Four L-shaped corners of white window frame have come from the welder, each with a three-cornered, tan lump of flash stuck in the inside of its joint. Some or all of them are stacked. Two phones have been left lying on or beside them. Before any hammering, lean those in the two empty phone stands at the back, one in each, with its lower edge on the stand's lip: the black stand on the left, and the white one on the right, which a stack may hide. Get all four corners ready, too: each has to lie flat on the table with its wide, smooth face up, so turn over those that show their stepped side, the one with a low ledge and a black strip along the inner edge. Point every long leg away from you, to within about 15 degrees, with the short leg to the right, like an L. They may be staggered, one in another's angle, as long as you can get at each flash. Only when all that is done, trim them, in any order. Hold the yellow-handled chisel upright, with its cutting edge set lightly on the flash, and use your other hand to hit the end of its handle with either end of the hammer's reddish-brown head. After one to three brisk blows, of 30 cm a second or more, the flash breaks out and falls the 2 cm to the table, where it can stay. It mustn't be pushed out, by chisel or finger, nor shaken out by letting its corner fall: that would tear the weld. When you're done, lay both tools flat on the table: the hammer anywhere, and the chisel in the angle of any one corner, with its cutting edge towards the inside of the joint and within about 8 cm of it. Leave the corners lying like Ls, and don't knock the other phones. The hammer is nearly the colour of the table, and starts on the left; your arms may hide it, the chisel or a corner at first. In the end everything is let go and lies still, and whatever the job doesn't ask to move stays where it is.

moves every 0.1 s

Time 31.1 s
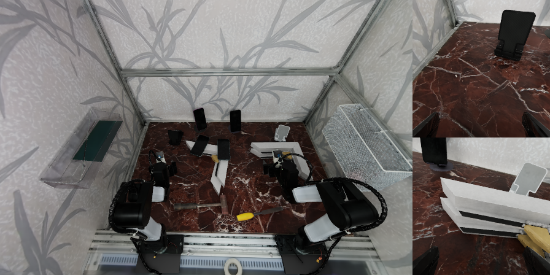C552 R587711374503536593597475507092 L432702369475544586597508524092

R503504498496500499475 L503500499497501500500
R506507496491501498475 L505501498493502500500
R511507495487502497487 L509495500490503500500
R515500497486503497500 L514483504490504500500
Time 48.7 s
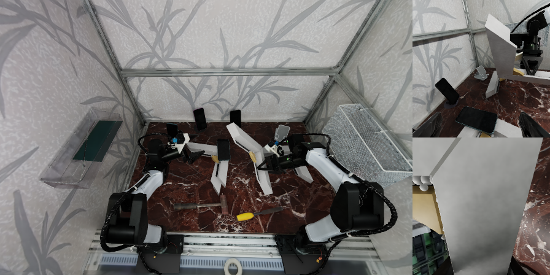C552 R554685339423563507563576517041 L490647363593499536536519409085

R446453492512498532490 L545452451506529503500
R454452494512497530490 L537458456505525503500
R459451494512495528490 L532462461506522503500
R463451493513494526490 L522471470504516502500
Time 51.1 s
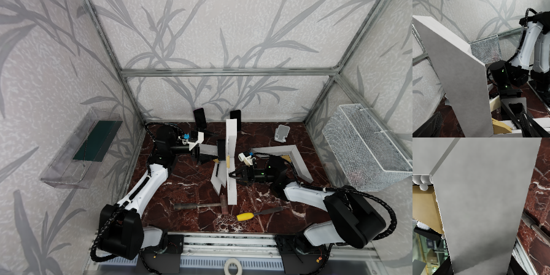C552 R516672327401510505511597522041 L507629347600500502502529404086

R498477498512499506490 L500503500
R499480498510500505490 L500503500
R500483499509500504490 L500503500
R500486500507500503490
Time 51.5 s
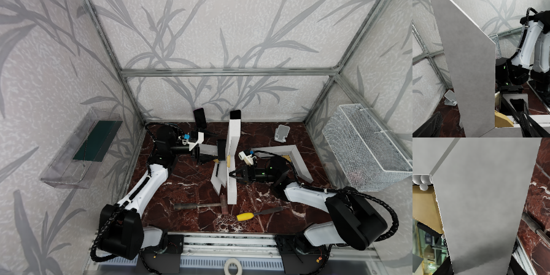C552 R516668326400506505507596529041 L507629347600500502502529404086

R500493500504500502490
R500498501
hold
hold
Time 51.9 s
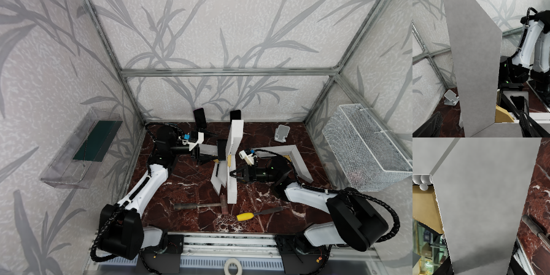C552 R516667326400504505505595532041 L507629347600500502502528404086

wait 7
L507500501
L514500501500501500500
L523500503499501500500
L528500508499500500500
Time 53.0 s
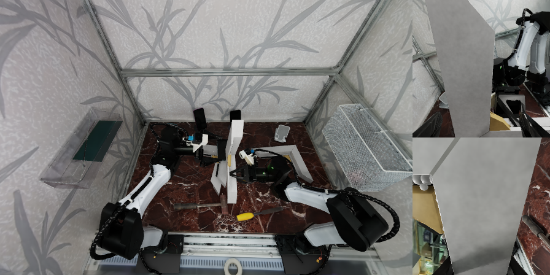C552 R516667326400504505505595532041 L512630345600500498498527404086

L530498512
R499502501 L529495513501498500500
L524493512
R498502497 L523494509
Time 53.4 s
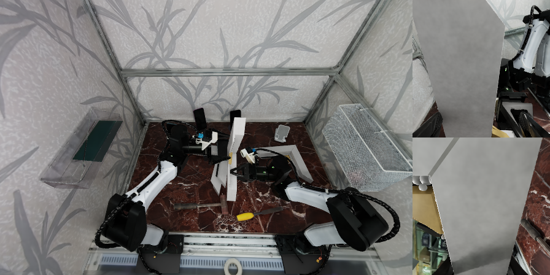C552 R516666328400504509506595532041 L519631347600500499499526403086

R497503492499496499490 L518495504
R496504489499494499490 L514496501
R496504487499493499490 L512496499502503500500
R496504487499493499490 L511496499502503500500
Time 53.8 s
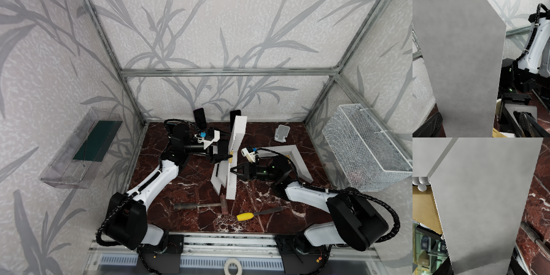C552 R516666330401503512507595531041 L520631349600501502502526403086

R496504487499493499490 L511496498502503500500
R496504487500493499490 L511495498502503499500
R496504487500493499490 L510496498502503499460
R496504487500493499490 L509496497502503499460
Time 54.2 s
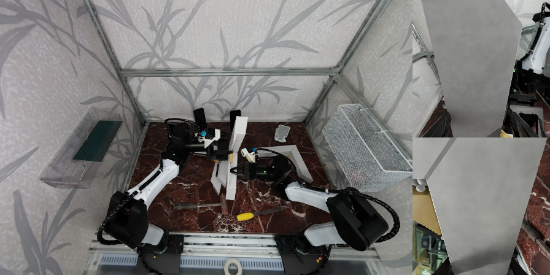C552 R516666329401503510506595532041 L521630350600500504504527404057

R496504489499494499490 L509498493501505500478
R497505491499495499490 L507499494501505500500
R497505491499495499490 L506499494500505500500
R497504491499496499490 L506499494500504500500
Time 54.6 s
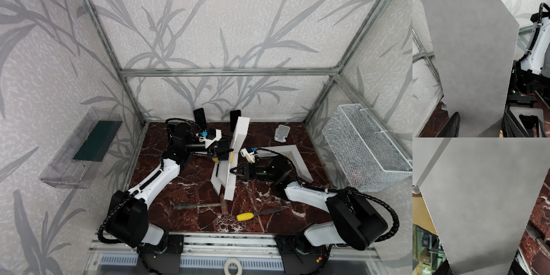C552 R516666329400503509506595532041 L522630350600500502502527404046

R498520489490495495490 L504484491506504497500
R499537488482495491490 L502469488512504494500
R499536488482496491530 L502469489511504494500
R499535488482496491530 L502470489511504494500
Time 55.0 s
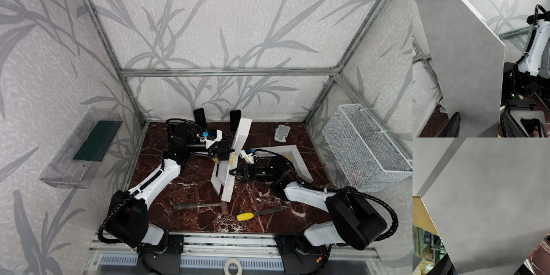C552 R515667327400504506506595530049 L522629348600500500500528404045

R502531493484499492520 L500473493510502495500
R507518503491504495500 L494482501507499497500
R508510508496507497500 L493487503504497498500
R508507509498507498500 L493487504504497498500
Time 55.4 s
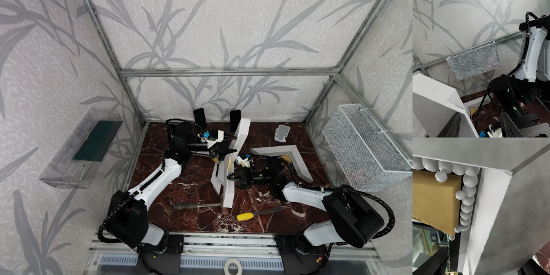C552 R514674322401511498511598518071 L524625346600497496497533406045

R514505509499506499500 L490489503504497498500
R519500508501506500500 L487491501503498498500
R525496506502504500500 L481494501503498499500
R528493500503501501500 L478497499
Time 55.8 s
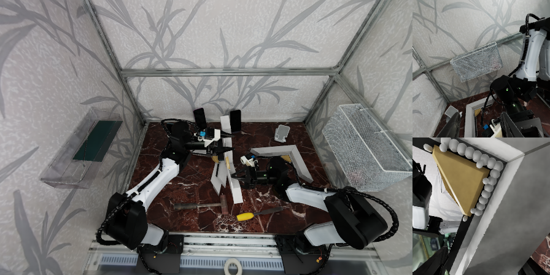C552 R520676326401514504514598512071 L521622346600495497499537407045

R520496499503499498521 L480508501496498502500
R510500498503498496521 L483518501490496505500
R502503501503499493511 L483529504483492509500
R499503506504500490500 L480538507478489512500
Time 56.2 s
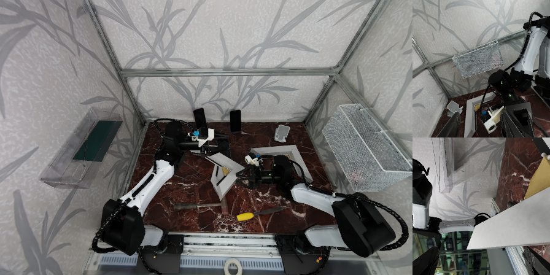C552 R524676326402517505517597516092 L515622346600498501501533406045

R498507512502502486500 L474544510476485514500
R499516515499505482500 L471550512474482516500
R500524520497509476500 L467556514473479517500
R501530523497511472500 L465558514472478519500
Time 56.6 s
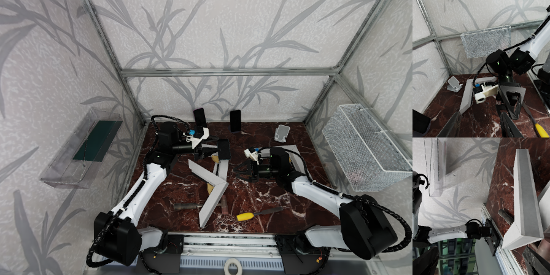C552 R523675333405529511530593522092 L507631350598512517515516402045

R502533530498513466500 L460561514471475520500
R504538535498515462500 L457563514471474522500
R505540539499516458500 L454559514472473523500
R508540539501517456500 L453555514473473523500
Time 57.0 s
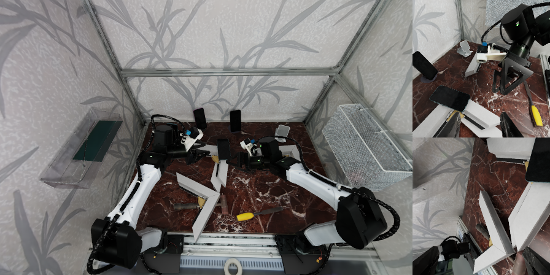C552 R520680347420554525559578522092 L495646356587536535538496408045

R509538539502516455500 L452552514474473523500
R512537538502516455500 L451554514473473522500
R514536537501517454500 L450558515471473522500
R516535535501517454500 L449559514470473522500
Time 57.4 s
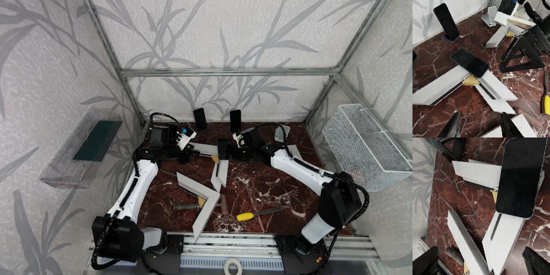C552 R518687362448576539585549518092 L482658362567560544562488423045

R516533533501516454500 L449557512469472521500
R516531532501516454500 L449555509469472521500
R514528529501514459500 L449554507469472521500
R512525524500513464500 L448553506469471521500
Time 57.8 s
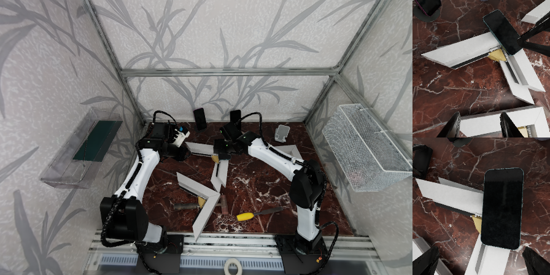C552 R516692376481585549598516510092 L468672368542582539582484445045

R515522514499511471500 L447553503469471521500
R517518508498510477500 L447552501468470520500
R520515499497508482500 L448552499468471520500
R519513496497507487500 L450550499468472520500
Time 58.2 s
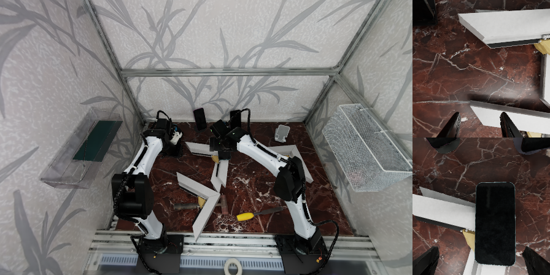C552 R516695382496585552600501505092 L455687374518595524596489473045

R517512493496505489500 L455551495471475518500
R514512493496505491500 L459552491473478516500
R512512493496504492500 L470550485479484512500
R511512493496504493500 L479546484485489508500
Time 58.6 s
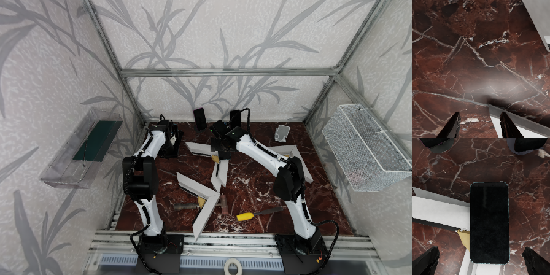C552 R518695381501586551600497504092 L446701376503600507600498492045

R510512494496503494500 L487538484490494505500
R507509495497502496500 L490536484492496504500
R505503498499501498500 L491530485492497503500
R502500499 L491524484491497503500
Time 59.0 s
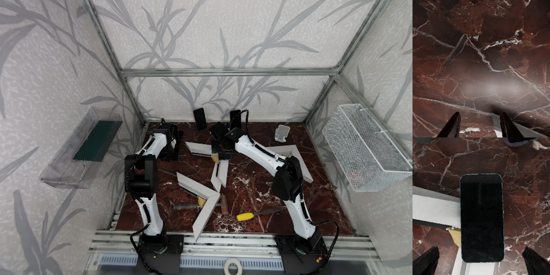C552 R521698380506587549600493502092 L445707376501600507600499495045

L492519484491497503500
L492517483491497503500
L492517482491498503500
L492517481491498503500
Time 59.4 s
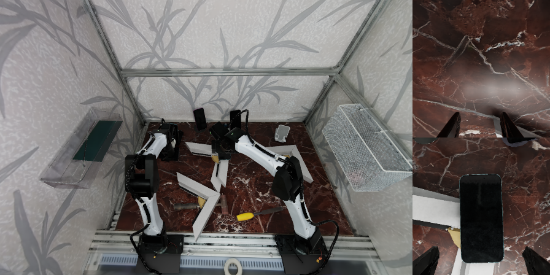C552 R521698380506587549600492501092 L444708376500600506600500496045

L493515483491498502500
L495509487493499502500
L498503492496499501500
R499498500 L500499495
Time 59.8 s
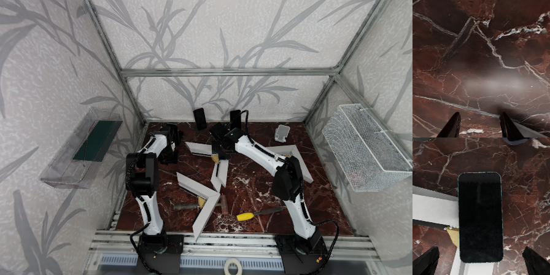C552 R521698379506587548600492501092 L443711373498600500600502497045

R499497501 L500499497
R499496501 L501499498
R499497501
R499497500
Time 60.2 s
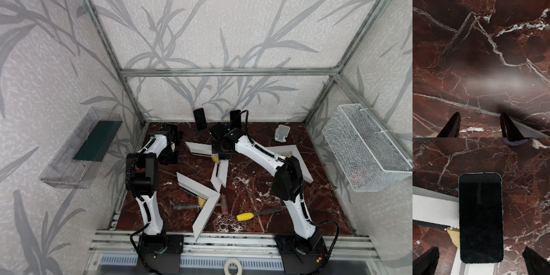C552 R521698379506587549600492501092 L442712372498600499600502497045

R499497500 L501498501
R500497500 L501498501
R500496500 L501498501
R500497500 L501498501
R500497500 L501498501
R500497500 L501498501
R500497500 L500498501
R500498500
R500499500
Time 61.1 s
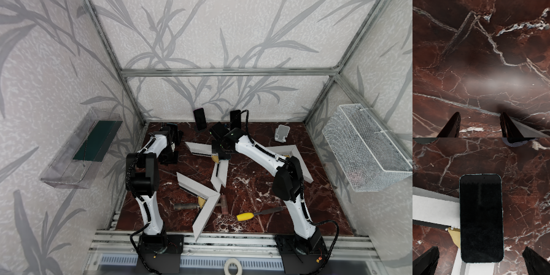C552 R521698380506587549600493501092 L442712372498600498600502497045

hold
L501498501
hold
R500509505
R499517509500499500500
R499524513500498499500
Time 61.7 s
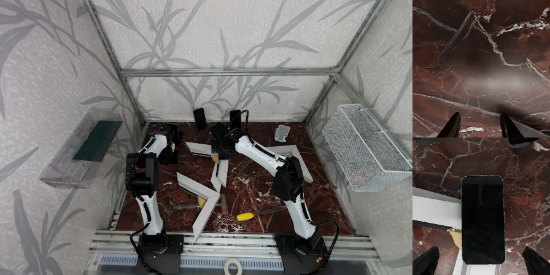C552 R520698380504586550600494502092 L442712372498600498600502497045

R499528514
R500530515499498499500
R501534513497498498500
R501536510496498497500
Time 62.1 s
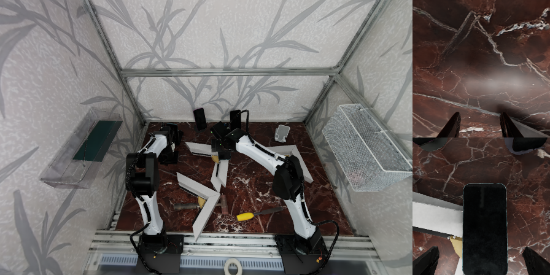C552 R520700384502585552600495504092 L442712372498600498600502497045

R501535508496499497500
R501533507497499497500
R501531507497499498500
R502532508497499497500
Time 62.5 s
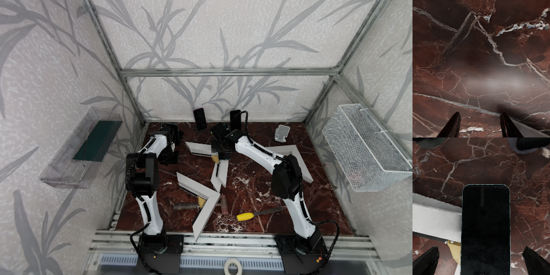C552 R519702385501585552600495506092 L442712372498600499600502497045

R502533508496499497500
R502531506496500497500
R502529504496500497500
R501524503497500498500
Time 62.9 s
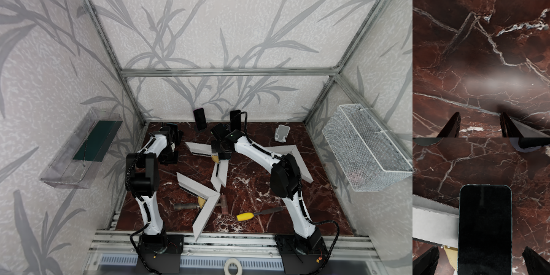C552 R520705386502586552600494506092 L442711372498600499600502497045

R501522503497500498500
R502523503497500498500
R502523502497500497500
R502521502497500498500
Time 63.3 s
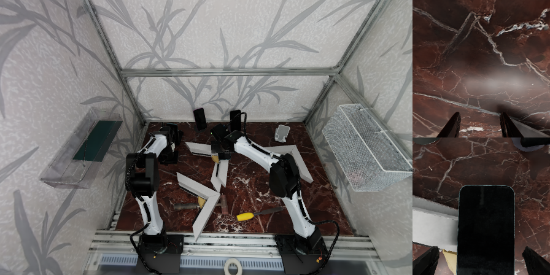C552 R520708387502586551600494506092 L442711372498600499600502497045

R502516500497500498500
R502507500
hold
hold
hold
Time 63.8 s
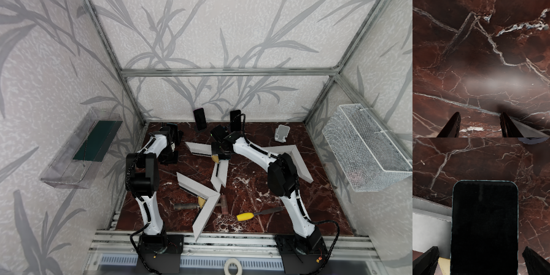C552 R520711387503587549600493507092 L442711372498600499600502497045

R500499500500501500467
R500500500500501500467
R501500500500501500483
R500500499500500500488
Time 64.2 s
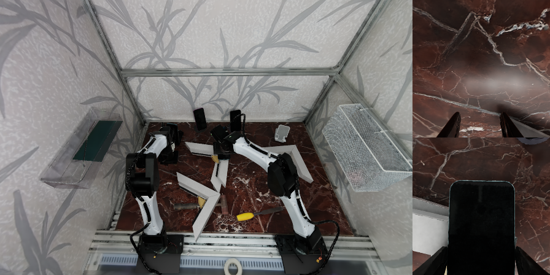C552 R520711387503587549600493506071 L442711372498600499600502497045

R500500499500500500488
R500500499500500500488
R501490498499500499490 L500490500
R502481497 L500480500
R502465498 L505471492500502500500
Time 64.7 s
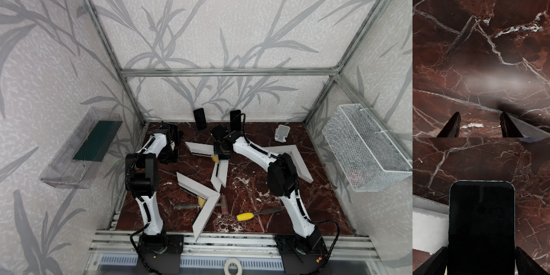C552 R521710386504588548599491507071 L442708373498600500600502498045

R500451501502500501490 L511468483499504499500
R510442510509502502490 L522477464497507499500
R523441514514503502490 L533489451496511499500
R541451519519506501490 L543500435493514499500
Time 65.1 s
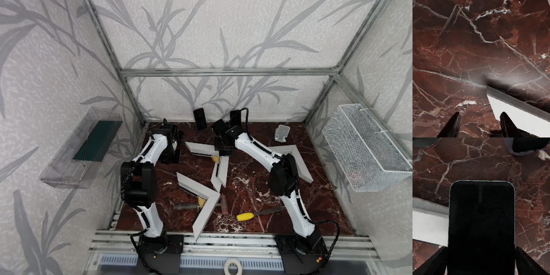C552 R524702387505587549599491505071 L450698364499600502599502490045

R552448527527507502490 L547505429492515499500
R556445533533508502490 L547504430493514499500
R555444537536508502490 L547503430494514498500
R554445538537508502490 L546503429494512498500
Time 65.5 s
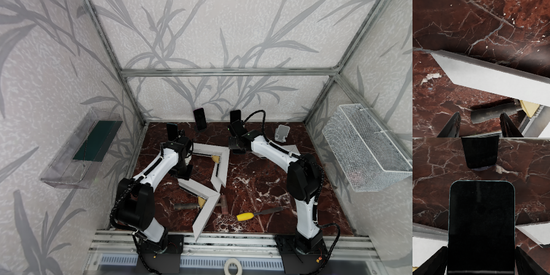C552 R544700392512578561599488496071 L467696343500600499596500471045

R554447537537507501490 L545504428493511499500
R555446536537507500490 L544505429492510500522
R555444535538508500490 L541505431492510500522
R555441534538508499490 L534506439492508501512
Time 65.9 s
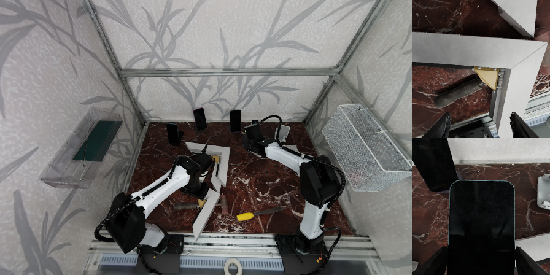C552 R564701399520564574598485487071 L484694322502600496589496454066

R555439533539507499490 L527506446493506502500
R555437532539507499490 L518508460494503503500
R556436530539507499490 L511509468494502503500
R555434528539507498490 L503509481495499503500
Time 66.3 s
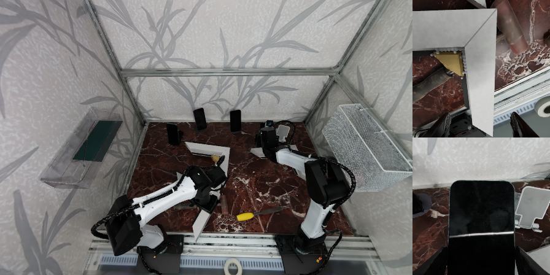C552 R585700406528547584596485476071 L493693310503600493585494447067

R555433527540506498490 L498509488496498504500
R555438526539506497490 L495510492496498504500
R556446525537505496490 L495509493497500504500
R550465525531504496490 L495509494497500504500
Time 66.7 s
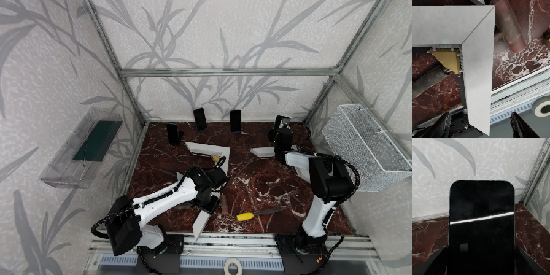C552 R603693413537526589593488465071 L493693309503600493586494449067

R544478525525502496490 L495509494497500503500
R527483527520500497490 L495509495497500503500
R514480530519498497490 L496507497498500503500
R504468532519497498490 L499504499
